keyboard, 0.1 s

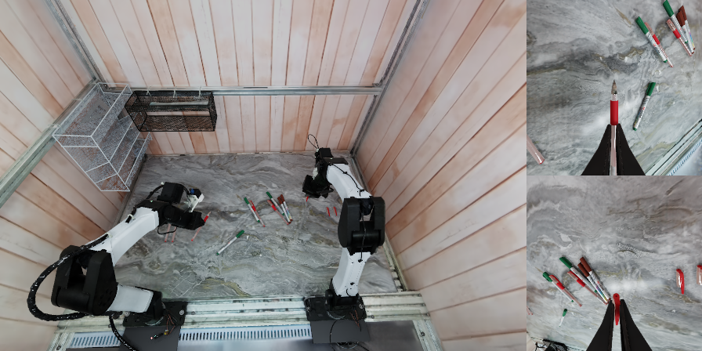R 190 786 532, -22 96 18, 92 26 -28, 9. L -244 797 405, 42 87 25, 88 -34 -32, 8. Camera 889, 0 78 63, 100 0 0

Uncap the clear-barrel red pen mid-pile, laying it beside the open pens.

R> d12 f15 w2 k1 q4 l3 x9 L> a19 f12 w4 i1 q5 j4 x8
